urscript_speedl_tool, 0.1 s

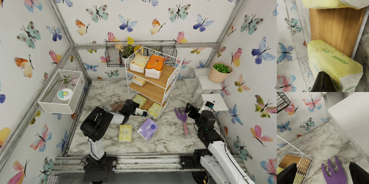R 373 682 418, 10 32 94, 88 41 -24, 89. L -9 810 524, 46 51 73, -27 86 -43, 0. Camera 878, -1 77 63, 100 1 0

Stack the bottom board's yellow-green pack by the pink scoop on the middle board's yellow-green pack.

speedl(in_tool([0.000, 0.000, 0.000, 0.00, 0.00, 0.00]), a=5) # right
rq_move(0) # right
speedl(in_tool([0.002, 0.042, -0.044, -0.14, 0.12, 0.09]), a=5) # left
rq_move(140) # left
